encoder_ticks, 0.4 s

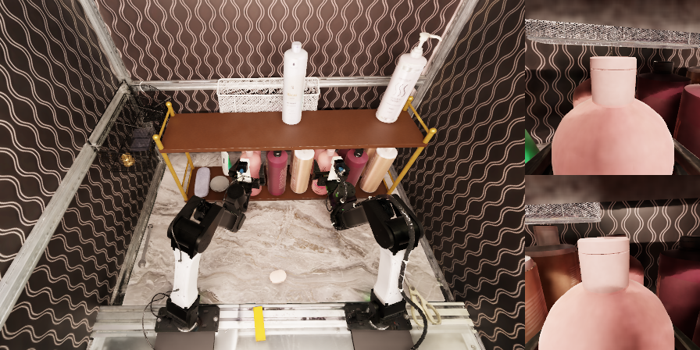R joints 16 116 48 79 10 -1, 509 -199 195, 98 9 17, 9 -100 -2, 92. L joints -26 120 54 76 -13 0, 503 104 197, 96 -21 17, -21 -98 3, 91. Camera -122 51 907, 63 1 -78, -1 -100 -2
2228,3368,2592,2943,2158,2039,92,1752,3409,2658,2917,1895,2048,91

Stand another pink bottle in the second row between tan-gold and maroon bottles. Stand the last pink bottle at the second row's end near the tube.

2246,3308,2448,2929,2186,2038,92,1731,3353,2513,2902,1873,2046,92
